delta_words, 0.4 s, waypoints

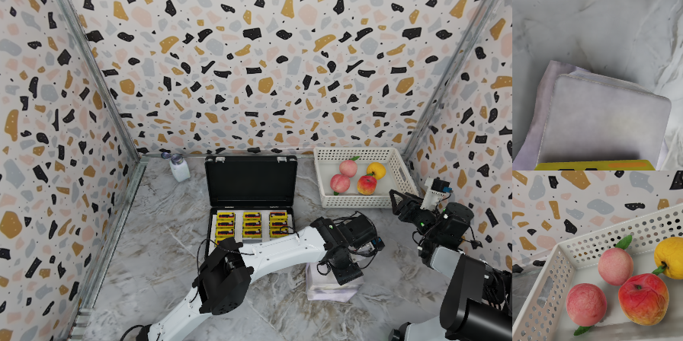R 439 687 525, -22 18 96, 90 42 13, 59. L 255 782 338, 39 91 11, 27 0 -96, 60. Camera 873, 0 74 67, 100 0 0

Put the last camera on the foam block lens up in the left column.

R right 0 open 1 L left 143 up 27 away 19 tipaway 1 ccw 30 tipright 1 close 13
